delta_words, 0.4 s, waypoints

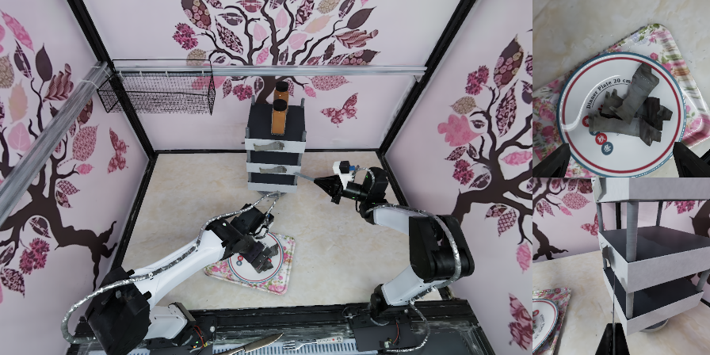R 197 665 520, -92 8 39, 39 3 92, 2. L -26 760 320, 25 93 27, 73 0 -68, 93. Camera 870, 2 78 63, 100 -2 0

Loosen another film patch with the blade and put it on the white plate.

R right 0 close 2 L right 15 up 52 away 47 tipaway 15 ccw 8 tipright 9 open 1
